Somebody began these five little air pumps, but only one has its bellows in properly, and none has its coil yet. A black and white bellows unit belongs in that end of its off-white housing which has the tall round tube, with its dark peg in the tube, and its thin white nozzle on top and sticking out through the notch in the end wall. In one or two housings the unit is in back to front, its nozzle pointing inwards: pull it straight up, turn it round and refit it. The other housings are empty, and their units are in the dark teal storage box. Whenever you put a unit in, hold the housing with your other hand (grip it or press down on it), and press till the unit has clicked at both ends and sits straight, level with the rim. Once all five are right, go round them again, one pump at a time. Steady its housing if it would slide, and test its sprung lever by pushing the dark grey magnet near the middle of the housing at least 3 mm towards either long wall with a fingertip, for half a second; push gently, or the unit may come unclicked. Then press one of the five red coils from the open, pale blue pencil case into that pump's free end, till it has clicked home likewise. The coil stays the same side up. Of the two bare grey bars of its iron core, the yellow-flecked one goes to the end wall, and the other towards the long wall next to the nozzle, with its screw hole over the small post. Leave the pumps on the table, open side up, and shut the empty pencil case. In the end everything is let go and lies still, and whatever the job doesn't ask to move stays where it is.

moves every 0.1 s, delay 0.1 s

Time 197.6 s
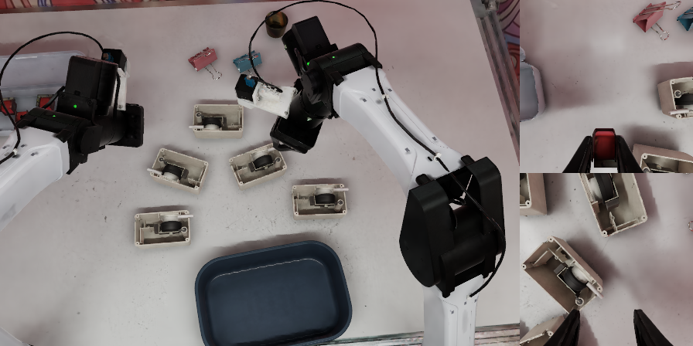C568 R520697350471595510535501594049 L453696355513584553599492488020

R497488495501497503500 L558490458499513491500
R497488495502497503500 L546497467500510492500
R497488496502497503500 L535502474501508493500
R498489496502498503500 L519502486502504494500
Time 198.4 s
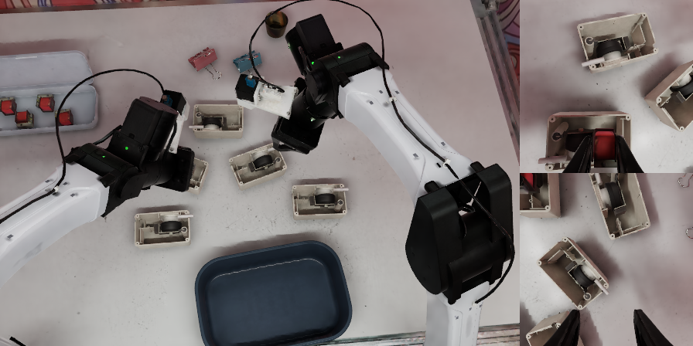C568 R519694348468594510531501595049 L476700338528586544594484471020

R500502502 L505491502504501496500
R500501501 L505491502504501496500
L505491501504501496500
L504491501503501496500
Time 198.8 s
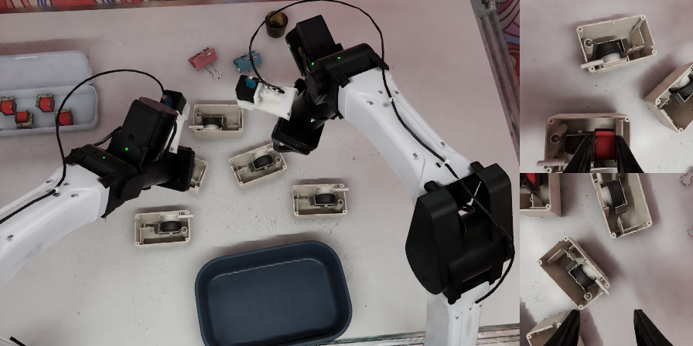C568 R519694348468594510531501595049 L477700338529585544594483471020

L503490501503501497500
L503491502502500498500
L502495501
hold
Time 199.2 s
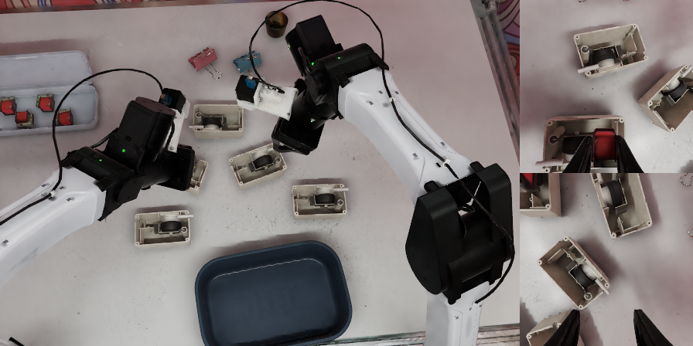C568 R519694348468594510531501595049 L478698338532583546593481470020

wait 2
L501500501
L502501502501499500500
L504503502
L506504502
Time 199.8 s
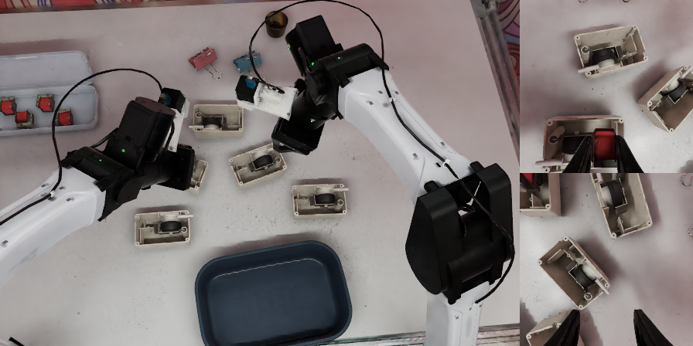C568 R519694348468594510531501595049 L478698338532583547594481470020

L506507501500498500500
L505510501
L502512501
L500514501
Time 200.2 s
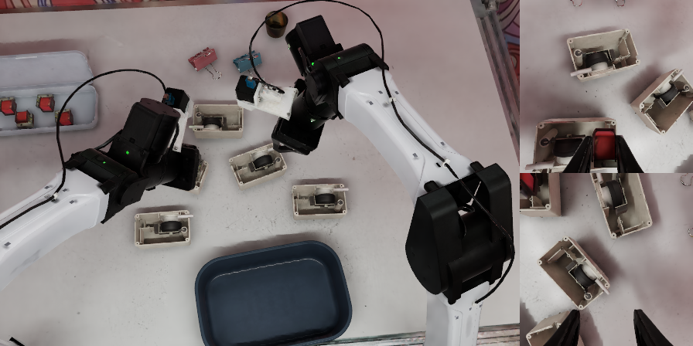C568 R519694348468594510531501595049 L480697338533582547593479470020

L499515500498499503500
L498515499498499503500
L498515498498500503500
L498513499498500503500
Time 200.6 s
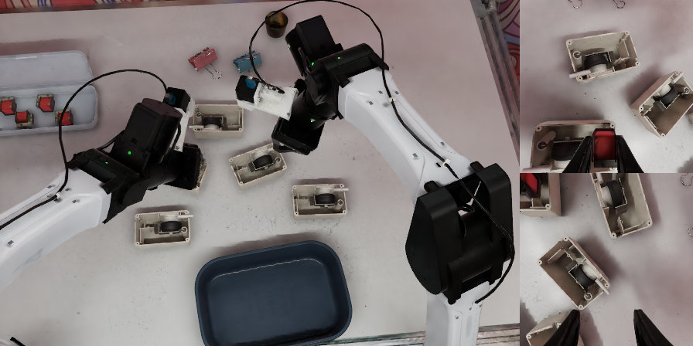C568 R519694348468594510531501595049 L480697339533581548593479471020

L498513498498500503500
L498513498498500503500
L498512498498500503500
L498508499
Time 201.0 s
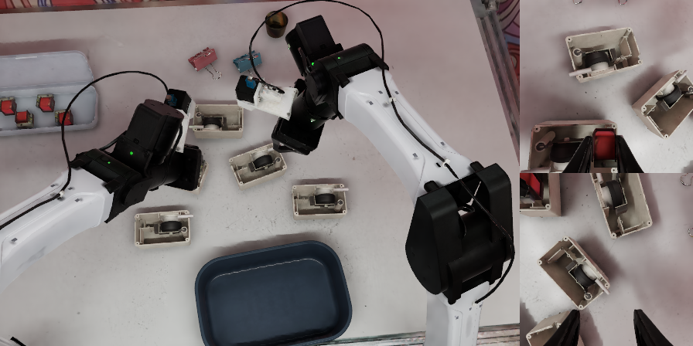C568 R519694348468594510531501595049 L480699339532582547594480471020

L498504500
L499501500
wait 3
L500501501501500500500
L500504501
L501506501
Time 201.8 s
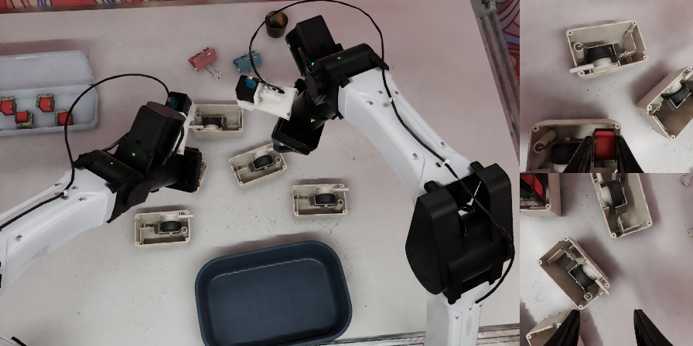C568 R519694348468594510531501595049 L480701339531583547594481472020

L501507501
L501508501
L500508501
L500507501500500500500
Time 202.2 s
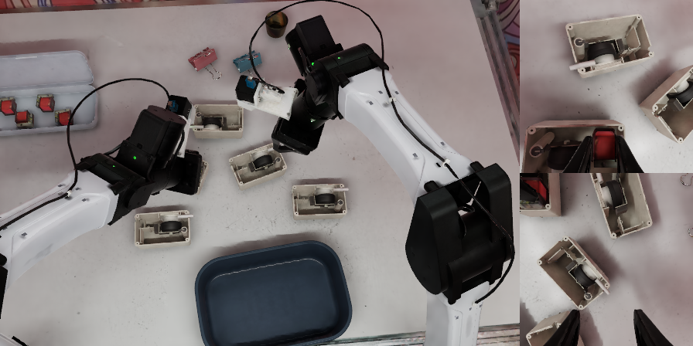C568 R519694348468594510531501595049 L480703338531583547594481472020

L499504502501499502500
L499502502502499504500
L498501501503498508500
L498500501504498512500
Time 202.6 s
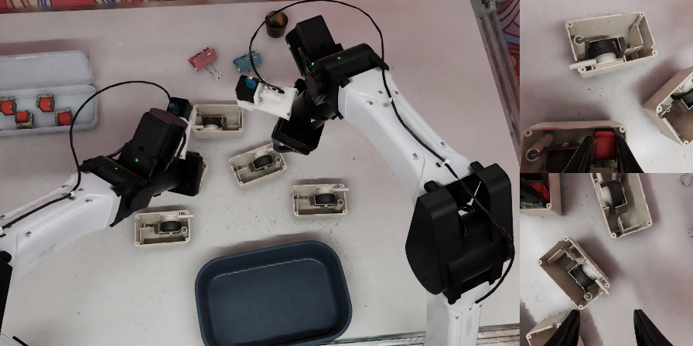C568 R519694348468594510531501595049 L480705339529583548594483472020

L498500501505499514500
L499499501504499515500
L500499500502500512500
L501500499500500509500
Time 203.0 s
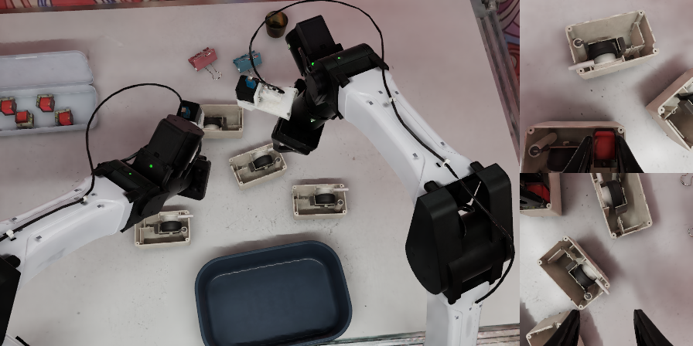C568 R519694348468594510531501595049 L481704338520583552596495472020

L499500498499500506500
L498500498499500504500
L498500498499500503500
L498500498498500503500
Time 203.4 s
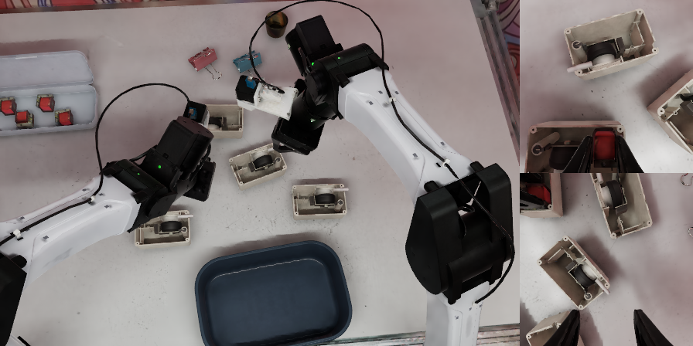C568 R519694348468594510531501595049 L481704338516583553596500471020

L498500498498500502500
L499500498
hold
hold
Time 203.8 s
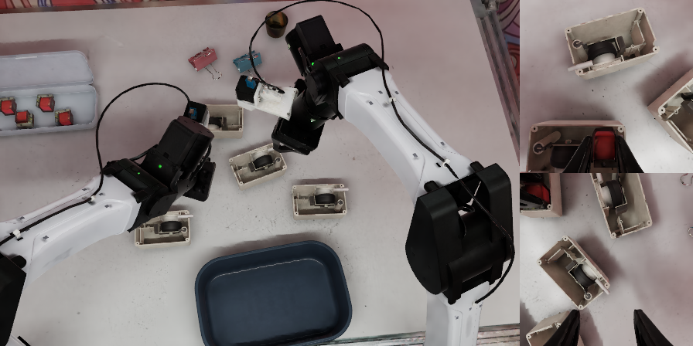C568 R519694348468594510531501595049 L481704338515583553596501471020

hold
hold
hold
hold
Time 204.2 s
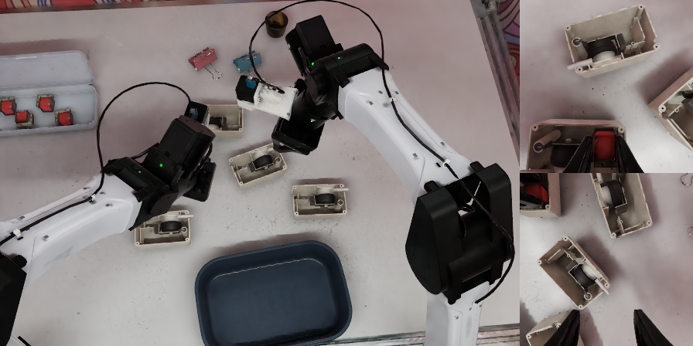C568 R519694348468594510531501595049 L481704338514584552596501471020

L500501501
L501503502
L500508500
L498513498499500501500
L495521492496500503500
L491529486493501504500
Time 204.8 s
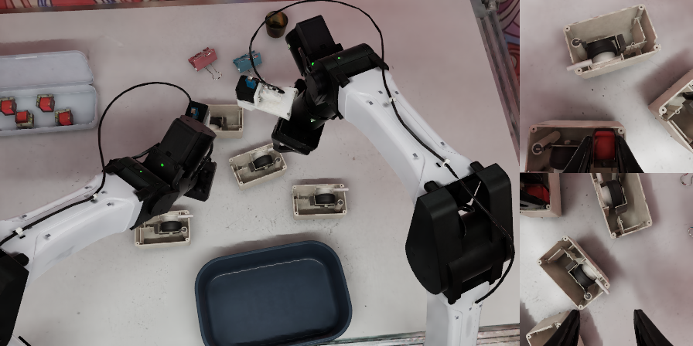C568 R519694348468594510531501595049 L481705338514584552596502471020

L484539477489501507500
L478546468485501509500
L473554460481501512500
L469560454477501514500
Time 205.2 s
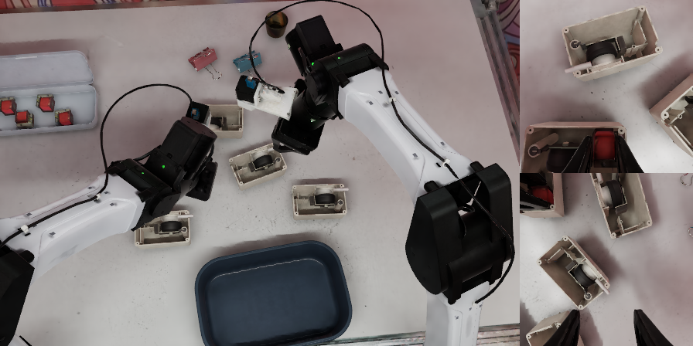C568 R519694348468594510531501595049 L481706339514583554596502472020

L466563451475501515500
L464566449474501516500
L465565448474502516500
L466565448474502516500
L466563449475502515500
L466563449475502515500
L467563449475502515500
L467563449474502516500
L467563449474502516500
L466563449474502515500
L468558453477501514500
L471553456479501513500
L478541466483501510500
L483529475487501508500
L489517484491501505500
L495505492496501502500
L498502495497501501500
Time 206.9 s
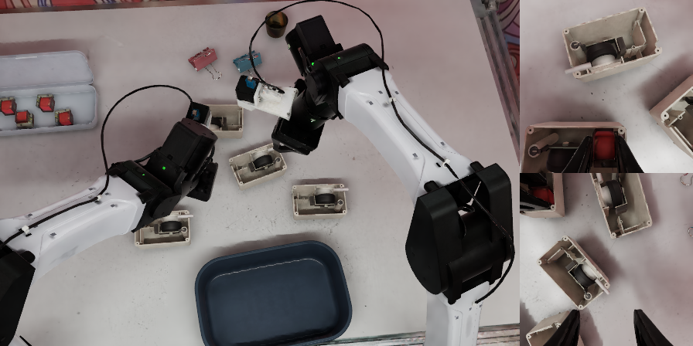C568 R519694348468594510531501595049 L481706339514583554596502472020

L500498497498501500500
L499499496498501500514
L499499496498501500508
L500499498
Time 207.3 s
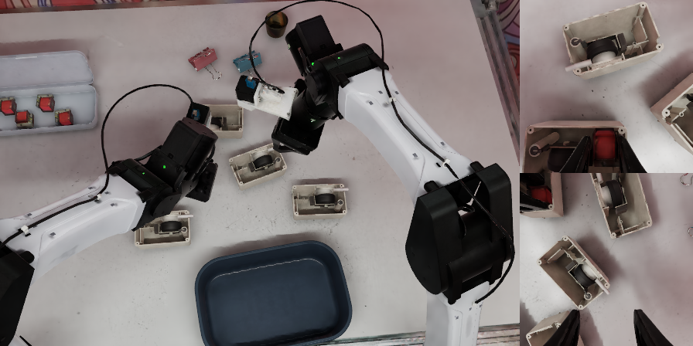C568 R519694348468594510531501595049 L481706339513584553596503472027

L501499498
L501499498
L501499498
hold
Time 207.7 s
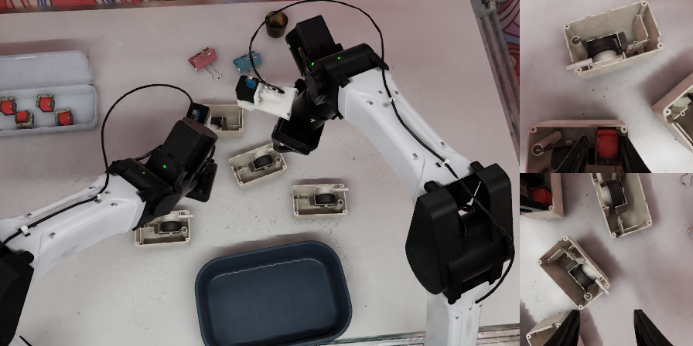C568 R519694348468594510531501595049 L481706338513584553596503472029

L501495499
L500491499
L499484499
L499477500
L497472503
L496470506503500497500
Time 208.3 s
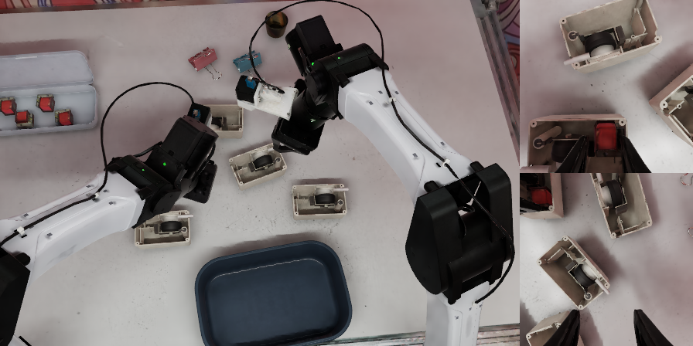C568 R519694348468594510531501595049 L481705337513586550595503470029

R495502498500492500500 L483475514504499497500
R490504496500485500500 L471481521504498497500
R479507492501472501500 L452487532505495497505
R468507489501461502500 L440492538505495497505
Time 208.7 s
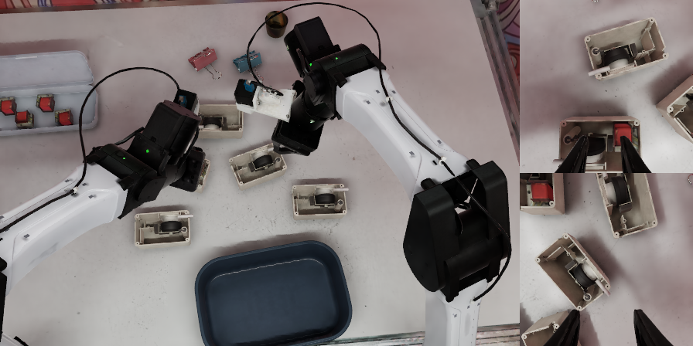C568 R519696347469595507525501597049 L474699341513585551596502472029

R462505485501454503500 L432496541506494498500
R461505482500452503500 L430498542506495498500
R471504481499461502500 L432500542506496498500
R479502483497470502500 L433504542506496498500
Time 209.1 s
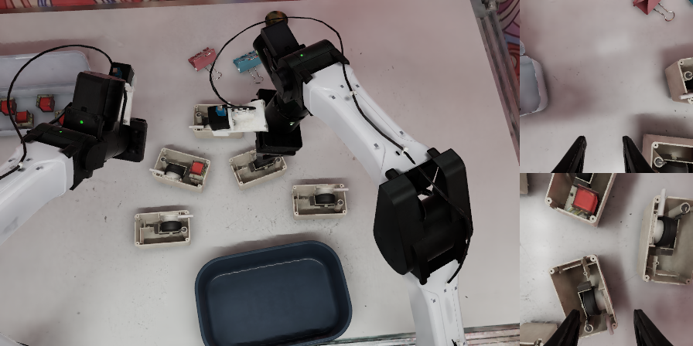C568 R508701345468595496485499599049 L449699353508584554599501484033

R490498486497482502500 L433505545506496499500
R495495491498490502500 L433501548507496499500
R498494492498494502500 L437498548507496499500
R497493493498496502500 L440497546507496499500
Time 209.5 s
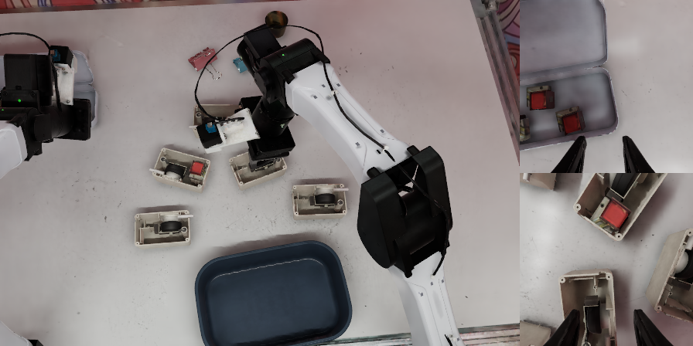C568 R505702343470595490468500595049 L427702362504584554600501492033

R497493494498497502500 L455498536506497499500
R496493495498498502500 L468499526505498500500
R496494496498499502500 L485499515504500500500
R497496497 L495498510504501500500
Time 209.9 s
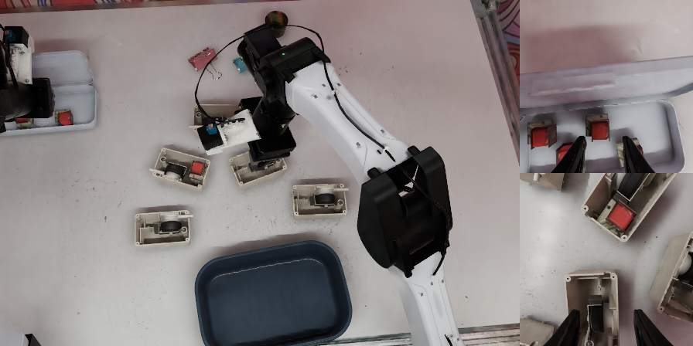C568 R505701342470595488465501594049 L408703372500582557600501500033

R498499497 L500498508503501499500
L499498508503501499500
L499498508503500500500
L498498508503500500500
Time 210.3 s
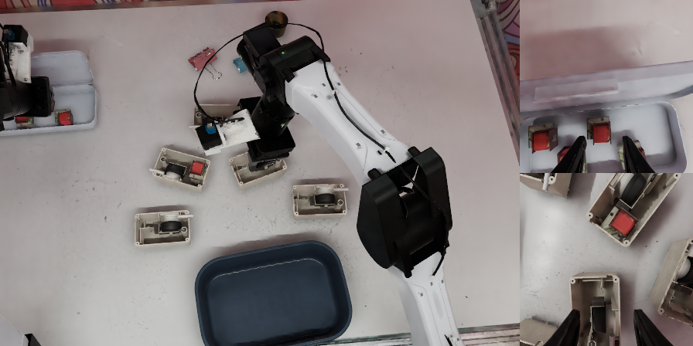C568 R504701341469594487465502594049 L408703373501582558600500499033

L498499506
L498498506
L498498504
L499498503
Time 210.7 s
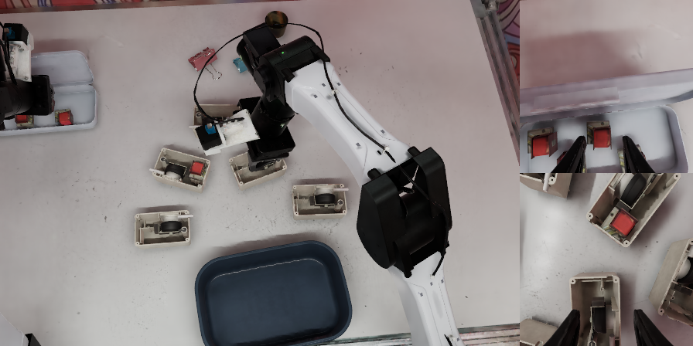C568 R504701341469594486465502594049 L408703374501581559600500498033

hold
hold
hold
hold
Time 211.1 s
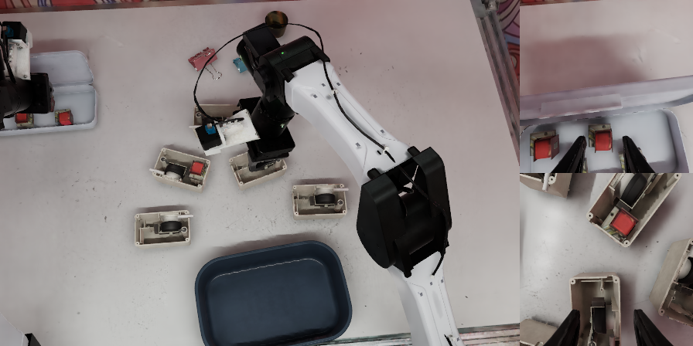C568 R504701341469594486465502594049 L408702375501580560600500499033

hold
R499503502501499501500 L499503500501499500500
R498506503502498501500 L499505501
R498512503502497501500 L499512500501497500500
R498519502501496501500 L500520497500496500500
R499525499500497500500 L500525494499496500500
R500528497 L501527492497497500500
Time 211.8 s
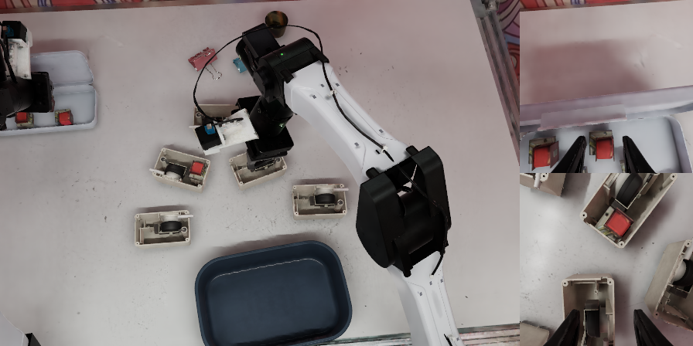C568 R504703342468594488463499593049 L407704376500578562600501500033

R500523496499498499500 L501521493497497500500
R500517497 L501516493498498500500
R500510498 L501511493
R501508497 L501510493
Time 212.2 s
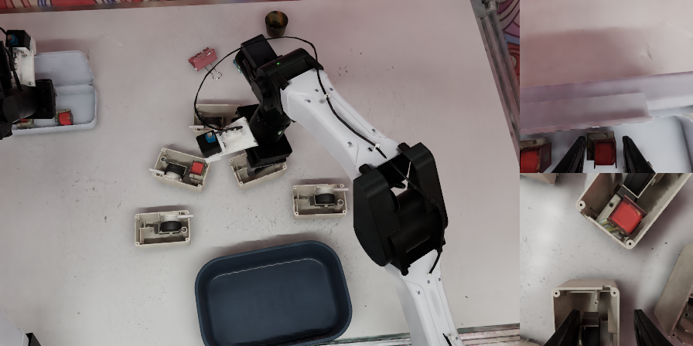C568 R504708342469594487462500593049 L407708376499579562600500501033

R502505497 L502509493
R502505497 L501509492497498500500
R502505497 L502509492497498500500
R502505496 L501509492497498500500
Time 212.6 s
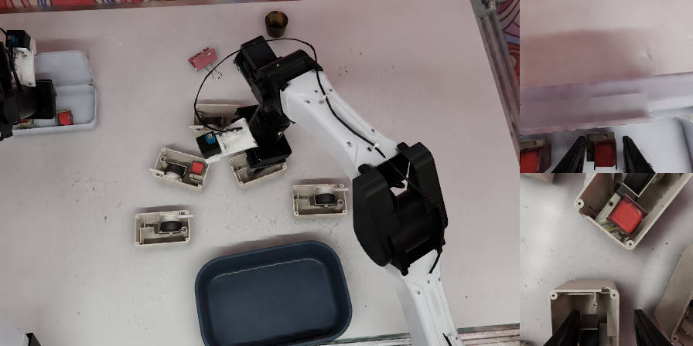C568 R503709342468594487462500593049 L407708376499578562600501501033

R502504497 L501508493497499500500
R501502498 L501505496
L501502498
R500498501 L501502498
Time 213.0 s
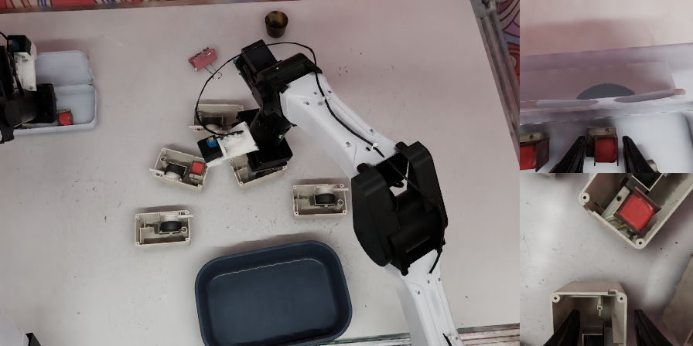C568 R504711341469594486461501592049 L407710374498580561600501502033

R500498500 L501501498
R500498500 L501501498
R500498500
R500498500
R501498500
R501498500
R501498500
R500498501
R500498501
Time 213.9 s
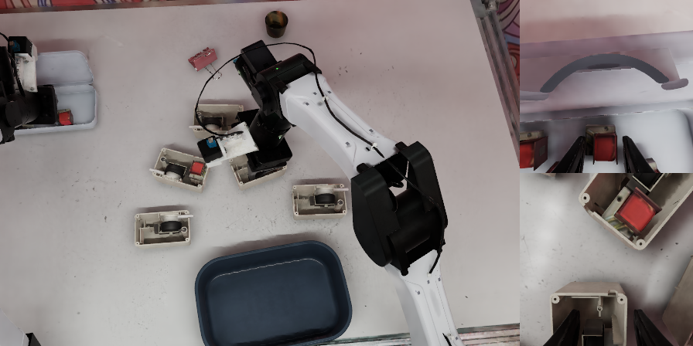C568 R504711341469594486461501592049 L407711374498580560600501502033

R500498501
R500498501
R500498501
R500498501
R500498501
R500498501
R500497501 L500499501500500500481
R499496501 L501499501500500500481
R499496500 L500500500500500500487
R498495500 L500500500500500500494
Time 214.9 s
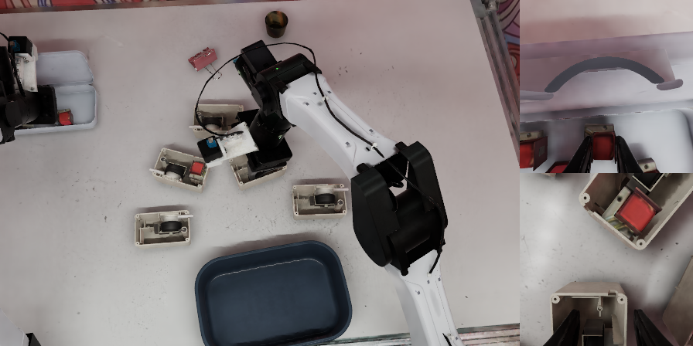C568 R504711341469594486461501592049 L407710374498580560600501502020

R498494501 L500500500500500500494
R497494501 L500500500500500500494
R498494501500501500477 L500500500500500500504
R498496500500501500477
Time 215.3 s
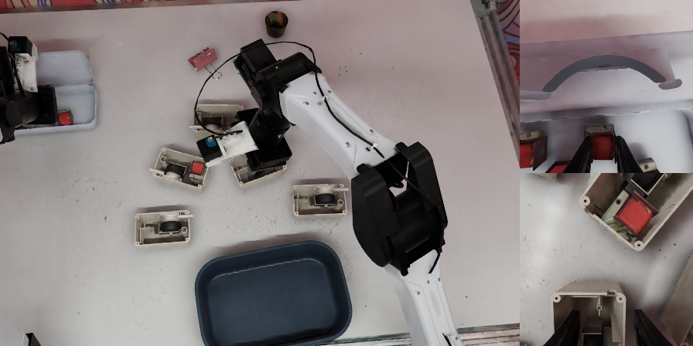C568 R504710341469594486461501592044 L407710374498580560600500502020

R499497500499501500487
R499498500
R499498500
R499498501
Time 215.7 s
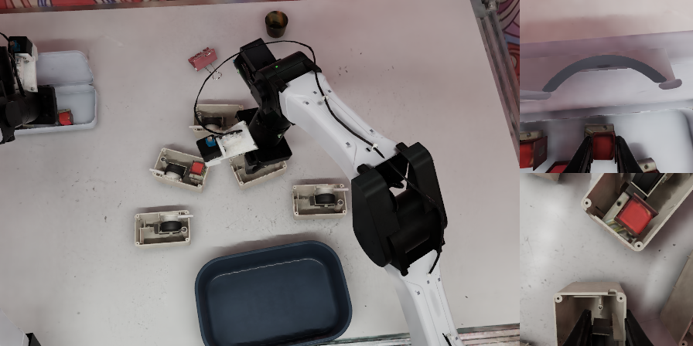C568 R504710341469594486461501592028 L407710374498580560600500502020

R498498501
hold
hold
R500502499
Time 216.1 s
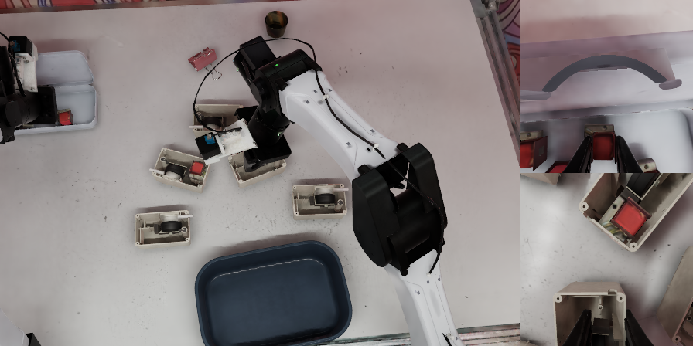C568 R503708341469594486462501592028 L407710374498580560600500502020

R500503499
R500503499
R500502499
R500502499
R500502499
R500502500
R500502500
R500502500
R500502500
R500502500
R500502500
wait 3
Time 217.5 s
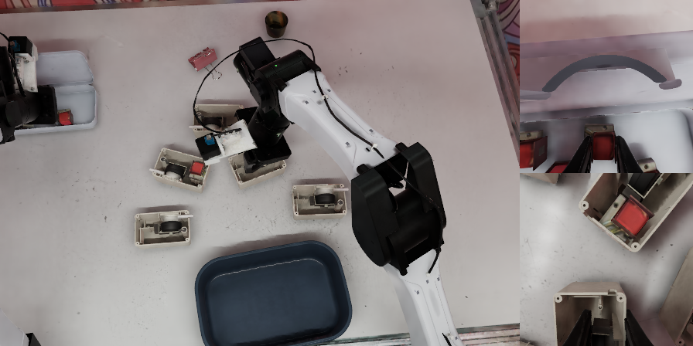C568 R503709341469594486462502592028 L407710374498580560600500502020

hold
R500500500500500500522 L500498501
R500500500501500500522 L500497501501500500500
R499496500501500501512 L500491501502500500500
R499493501 L500486501504500500500
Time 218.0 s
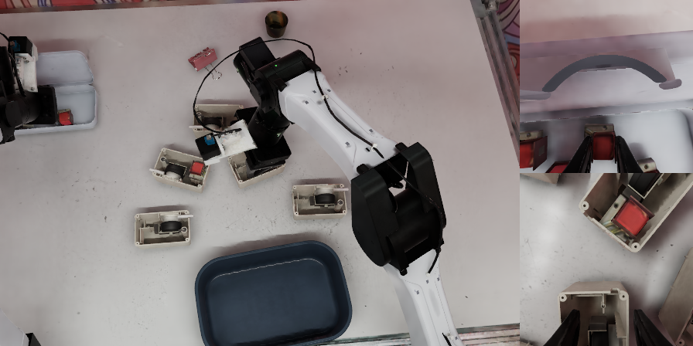C568 R503709341469594486462502592049 L407710374498580560600500502020

R499482501502499501500 L500479501505500500500
R500472501 L500473501506500501500
R501466500 L500469503507500501500
R504465497500500499500 L500468504508500501500
